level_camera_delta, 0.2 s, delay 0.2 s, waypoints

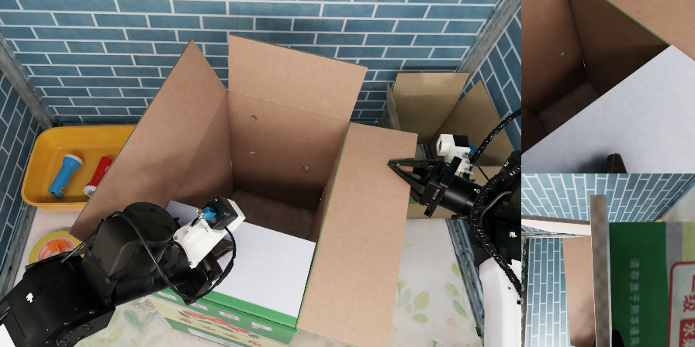R 256 565 366, -81 14 57, 13 99 -5, 5. L -28 559 212, 68 57 45, 55 0 -83, 0. Camera 963, 3 85 52, 100 -4 0

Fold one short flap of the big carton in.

R501500500500500500496 L499512503500500500501
